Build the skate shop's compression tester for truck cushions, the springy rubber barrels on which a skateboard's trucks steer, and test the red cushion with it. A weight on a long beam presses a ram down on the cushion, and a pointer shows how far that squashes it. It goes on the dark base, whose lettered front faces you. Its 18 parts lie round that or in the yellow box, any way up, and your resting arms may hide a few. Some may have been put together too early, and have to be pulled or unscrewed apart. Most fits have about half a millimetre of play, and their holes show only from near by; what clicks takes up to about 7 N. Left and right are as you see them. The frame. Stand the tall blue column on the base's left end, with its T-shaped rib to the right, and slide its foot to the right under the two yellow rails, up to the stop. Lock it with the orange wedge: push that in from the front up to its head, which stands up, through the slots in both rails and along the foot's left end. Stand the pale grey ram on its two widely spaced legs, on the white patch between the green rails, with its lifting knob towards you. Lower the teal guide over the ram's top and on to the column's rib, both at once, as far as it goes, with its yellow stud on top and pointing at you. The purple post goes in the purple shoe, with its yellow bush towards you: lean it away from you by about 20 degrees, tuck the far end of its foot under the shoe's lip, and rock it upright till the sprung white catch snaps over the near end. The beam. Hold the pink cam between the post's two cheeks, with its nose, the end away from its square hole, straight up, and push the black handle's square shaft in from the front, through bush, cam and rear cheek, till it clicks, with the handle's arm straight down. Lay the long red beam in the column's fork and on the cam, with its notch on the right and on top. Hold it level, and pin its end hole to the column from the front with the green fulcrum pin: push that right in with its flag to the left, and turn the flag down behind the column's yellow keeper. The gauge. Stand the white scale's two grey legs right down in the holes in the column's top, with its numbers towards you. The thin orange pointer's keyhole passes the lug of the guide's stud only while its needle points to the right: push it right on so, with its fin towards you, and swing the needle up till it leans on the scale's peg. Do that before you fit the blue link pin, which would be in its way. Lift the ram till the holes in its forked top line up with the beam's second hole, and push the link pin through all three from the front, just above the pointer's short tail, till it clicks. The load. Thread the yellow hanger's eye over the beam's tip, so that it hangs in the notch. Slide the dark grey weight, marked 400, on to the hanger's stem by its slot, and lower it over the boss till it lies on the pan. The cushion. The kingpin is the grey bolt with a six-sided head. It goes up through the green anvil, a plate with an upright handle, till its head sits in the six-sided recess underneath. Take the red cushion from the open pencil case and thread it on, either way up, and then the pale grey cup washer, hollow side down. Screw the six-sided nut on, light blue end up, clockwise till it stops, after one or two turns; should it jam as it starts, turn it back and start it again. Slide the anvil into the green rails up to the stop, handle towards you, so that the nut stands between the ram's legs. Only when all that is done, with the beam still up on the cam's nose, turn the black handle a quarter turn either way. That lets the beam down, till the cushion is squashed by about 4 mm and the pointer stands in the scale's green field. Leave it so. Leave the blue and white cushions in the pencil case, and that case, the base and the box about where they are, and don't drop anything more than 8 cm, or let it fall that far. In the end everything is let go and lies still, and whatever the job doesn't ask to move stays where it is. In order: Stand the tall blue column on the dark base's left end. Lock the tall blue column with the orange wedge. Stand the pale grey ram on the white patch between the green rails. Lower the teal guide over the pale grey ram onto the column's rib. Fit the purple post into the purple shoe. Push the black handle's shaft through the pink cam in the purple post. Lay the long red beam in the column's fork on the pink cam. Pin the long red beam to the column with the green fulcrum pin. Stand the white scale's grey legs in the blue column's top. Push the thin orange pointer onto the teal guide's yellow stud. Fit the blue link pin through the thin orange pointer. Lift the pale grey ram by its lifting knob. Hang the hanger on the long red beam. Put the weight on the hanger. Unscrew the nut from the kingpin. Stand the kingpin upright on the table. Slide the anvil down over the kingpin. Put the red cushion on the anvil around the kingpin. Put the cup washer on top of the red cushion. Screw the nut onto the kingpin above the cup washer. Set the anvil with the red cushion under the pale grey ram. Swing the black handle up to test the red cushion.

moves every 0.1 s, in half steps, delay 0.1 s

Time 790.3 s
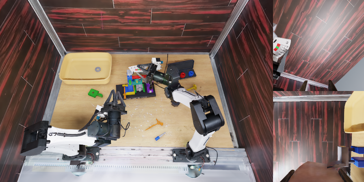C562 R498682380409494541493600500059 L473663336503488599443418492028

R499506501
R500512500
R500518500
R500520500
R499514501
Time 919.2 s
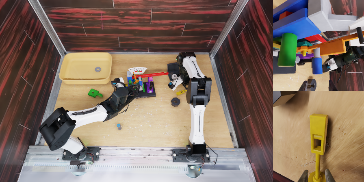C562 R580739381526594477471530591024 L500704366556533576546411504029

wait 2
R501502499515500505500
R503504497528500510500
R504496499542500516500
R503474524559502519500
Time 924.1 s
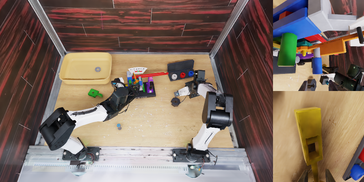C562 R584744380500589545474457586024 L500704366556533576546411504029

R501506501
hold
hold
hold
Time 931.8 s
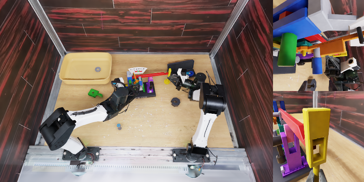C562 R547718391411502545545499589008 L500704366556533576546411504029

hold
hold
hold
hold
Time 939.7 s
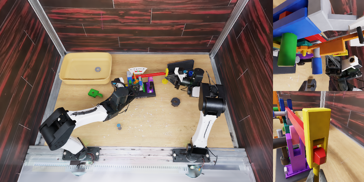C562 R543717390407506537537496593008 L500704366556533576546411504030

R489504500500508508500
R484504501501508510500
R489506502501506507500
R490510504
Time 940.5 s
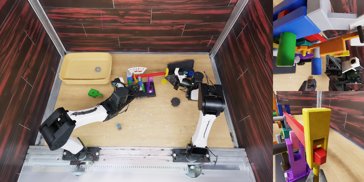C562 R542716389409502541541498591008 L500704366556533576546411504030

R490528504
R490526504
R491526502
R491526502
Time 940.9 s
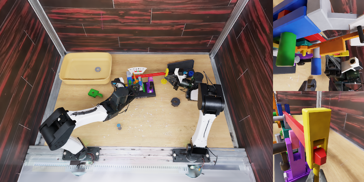C562 R542716390409502542542497591007 L500704366556533576546411504030

R491526502
R491520502
R493516501
R494516500494498500500
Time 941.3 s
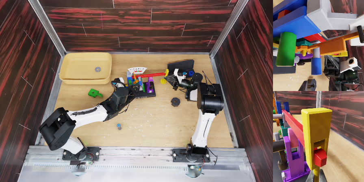C562 R541717390409501542542495591007 L500704366556533576546411504030

R493516498493498501500
R496516498493498501500
R496514498493496501500
R497512497493496501500
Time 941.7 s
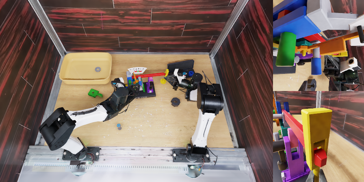C562 R541717390409501542542495591007 L500704366556533576546411504030

R499510496493496501500
R500508494493498501500
R500508494493496501500
R500508494493496501500
R495508494493496501500
R493510495493498501500
R489510494493498501500
R486510494493496501500
R486514494493496501500
R486516494493496501500
R486516494493496501500
R486516494493496501500
R486516494493496501500
R486516494494496500500
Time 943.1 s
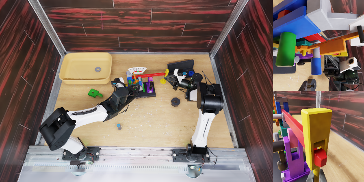C562 R541717390409501542542495590007 L500704366556533576546411504030

R486516494494496500500
R486516494493496501500
R486516494494496500500
R486516494494496500500
R486516494494496500500
R486516494494496500500
R486516494494496500509
R486516494494496500500
R486516494494496500500
R486516494493496501500
R488516492493496501500
R488516492494496500500
R488516492494496500500
R488516492494496500500
R488516492494496500500
R488516492494496500500
R488516492494496500500
R488516492494496500500
R488516492494496500500
R488516492494496500500
R489516491494496500500
R492514488494496500500
R496514487494496500500
R498514486494496500500
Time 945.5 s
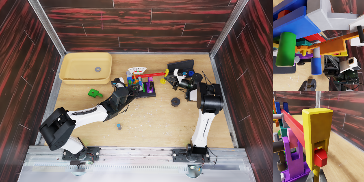C562 R541717390410500543543495590008 L500704366556533576546411504030

R498514486493496501500
R498512486493496501500
R498512489492496500500
R498512489492496500500
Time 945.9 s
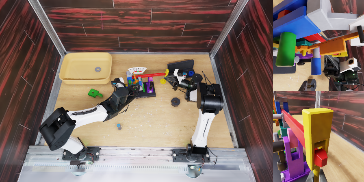C562 R541717390410500543543494590008 L500704366556533576546411504030

R498512489492496500500
R498512489492496500500
R498512489492496500500
R498512489492496500500
R498512489492496500500
R498512489492496500500
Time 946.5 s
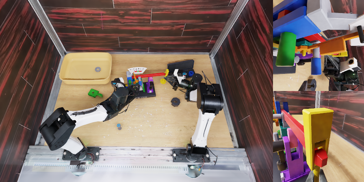C562 R541717390410500543543494590008 L500704366556533576546411504030

R498512489492496500504
R498512489492496500500
R499512490490502501500
R499510490489510500500
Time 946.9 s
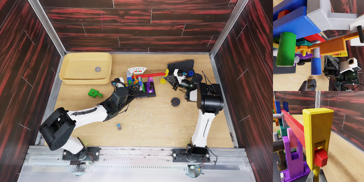C562 R541717390410500543543494590007 L500704366556533576546411504030

R500510492489518500500
R500510494487522498500
R499510499487522498500
R496512498489522497500
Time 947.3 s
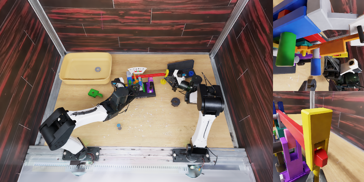C562 R541717389413502550550496587007 L500704366556533576546411504030

R496512498492516497500
R497512497492510497500
R497512497493502498500
R496512496493500498500
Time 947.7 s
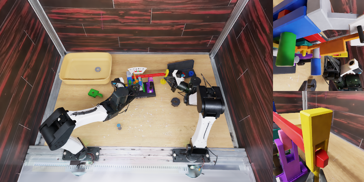C562 R541717390419503558558497581007 L500704366556533576546411504030

R496510493493498498500
R496510493493498498500
R496510493493498498500
R496510493494498500500
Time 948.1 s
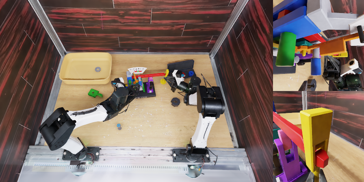C562 R541717390419504558558497581007 L500704366556533576546411504030

R496510493494498500500
R496510493494498500500
R496510493490498498500
R496512493486498497500
R498512491482498495500
R498512491479498495500
R498512491480498496500
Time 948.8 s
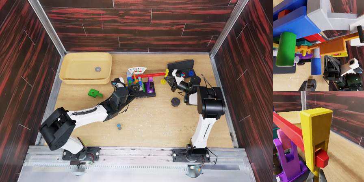C562 R541718390419507559559499581007 L500704366556533576546411504030

R499508493486498497500
R509498498493500498500
R509498498
R507498499
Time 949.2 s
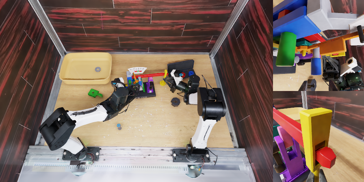C562 R540719389419511558558502581007 L500704366556533576546411504030

R509498498
R507498496
R506496497
R504496499
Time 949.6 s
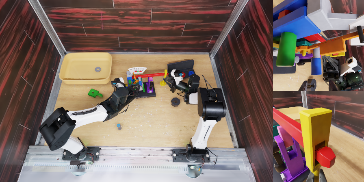C562 R540719389419513558558503581007 L500704366556533576546411504030

R501496499
R501496499
R501496499
R500496500
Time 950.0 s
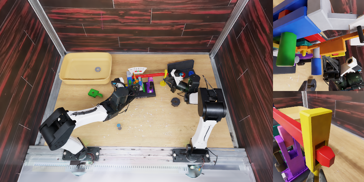C562 R540719389419513557558504581007 L500704366556533576546411504030

R500496500
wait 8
R499498501
R499500501
R499500501500500500518
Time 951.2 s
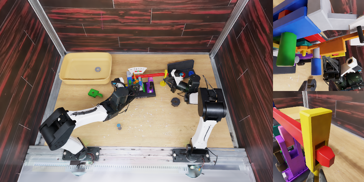C562 R540719388419513557557504582007 L500704366556533576546411504030

R500500500500500500518
R501500501500502500511
hold
R503500503
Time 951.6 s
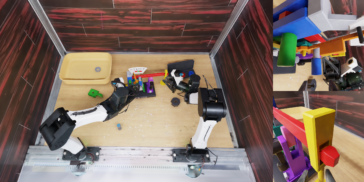C562 R540719388418512556557504582024 L500704366556533576546411504030

R503500503
R504500504
R503502503
R503502503
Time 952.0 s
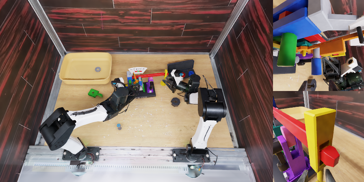C562 R540719388418513556557504582024 L500704366556533576546411504030

hold
hold
hold
hold
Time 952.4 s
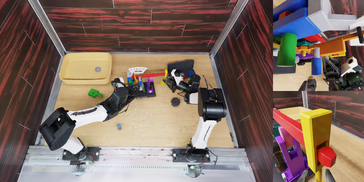C562 R540719389419512557558504581024 L500704366556533576546411504030

hold
R519500485
R538496473
R553500454500498497500
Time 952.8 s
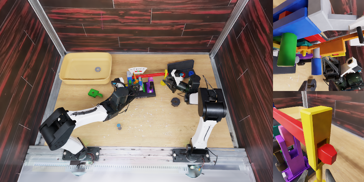C562 R541720388419513558559505581024 L500704366556533576546411504030

R562502443502498496500
R540506446499494496500
R535516441497492494540
R535522435496492493540
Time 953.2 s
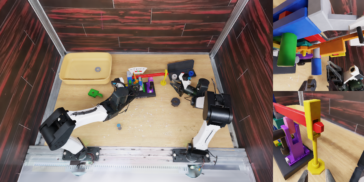C562 R552719381422514561562504578034 L500704366556533576546411504030

R538528429495494494529
R543532425493496493509
R537536422493494493505
R532536422492492494500
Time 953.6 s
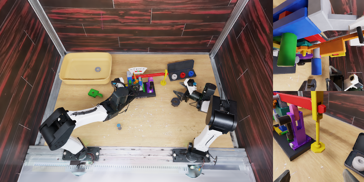C562 R560723373424519563564502577072 L500704366556533576546411504030

R526542419492494494500
R519548417490494495500
R515548419490494495500
R504532436493492498500
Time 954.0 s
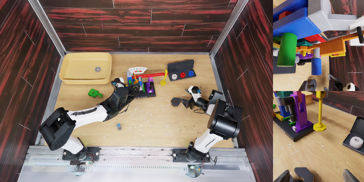C562 R568729363428527564566500575072 L500704366556533576546411504030

R495528447494492500500
R488526457496494501500
R492528461496496501500
R493528466
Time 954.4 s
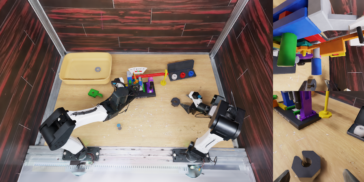C562 R569734357428531562565498576072 L500704366556533576546411504030

R495524474496500501500
R495526477494500503500
R495526477491500502500
R499524482494500503500
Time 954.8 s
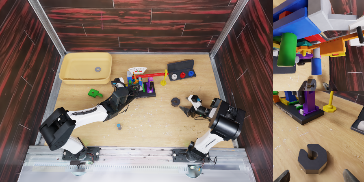C562 R569736354429533563565497576072 L500704366556533576546411504030

R498526480493500504500
R495526480491500505500
R495520483491500505500
R493512487494500505500
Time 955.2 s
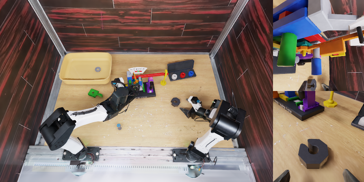C562 R570738352430534563566496575072 L500704366556533576546411504030

R495510488494498505500
R495508488495498507500
R495508491494498508500
R496506493494500508500
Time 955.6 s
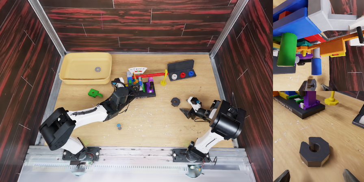C562 R569740351430535563566496575072 L500704366556533576546411504030

R496500496497498506500
R497496500
R499494501
R499494501
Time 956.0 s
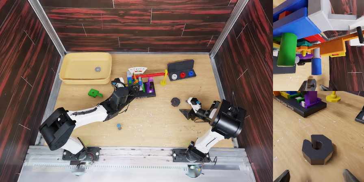C562 R569741351430536562566500575072 L500704366556533576546411504030

R497496500
R499496501
hold
hold
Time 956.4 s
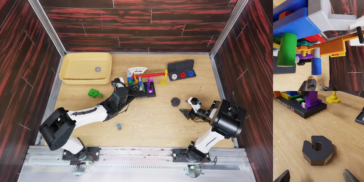C562 R569740351429535561565500576072 L500704366556533576546411504030

hold
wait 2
R485508514
R475514523
R469518528
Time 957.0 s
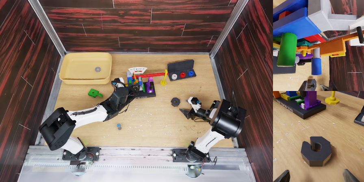C562 R568740352429534562565499576072 L500704366556533576546411504030

R479514522
R489512524497508497500
R492512524499508496500
R489516521497508494500
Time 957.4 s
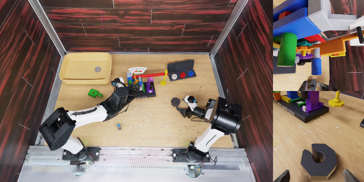C562 R564741355427532560564501577072 L500704366556533576546411504030

R491516519497506494500
R494514520499508493500
R492514518497508494500
R492514515497508494500
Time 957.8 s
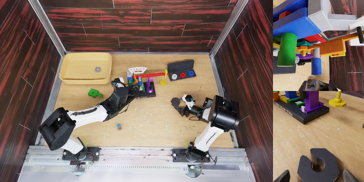C562 R562743357427532560564501577072 L500704366556533576546411504030

R495512513497506494500
R501510510500506494500
R504510507500506494500
R503508506500506494500
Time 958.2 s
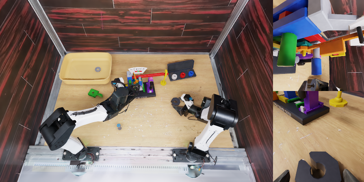C562 R560743358427532560564502577072 L500704366556533576546411504030

R503508506499506493500
R503508503497506494500
R501508501497506494500
R501506501499504496500
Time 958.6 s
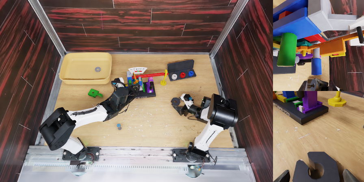C562 R560744359428533561565501576072 L500704366556533576546411504030

R501504501
hold
hold
hold
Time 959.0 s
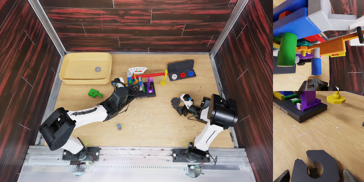C562 R560745359430534562566500575072 L500704366556533576546411504030

hold
hold
R499500499500500500460
R499500499500500500460
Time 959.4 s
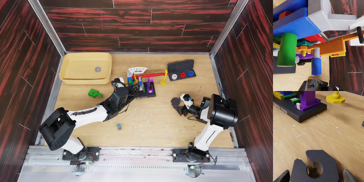C562 R560745359430534562566500575063 L500704366556533576546411504030

R500500500500500500460
R500500500500500500460
R500500500500500500460
hold
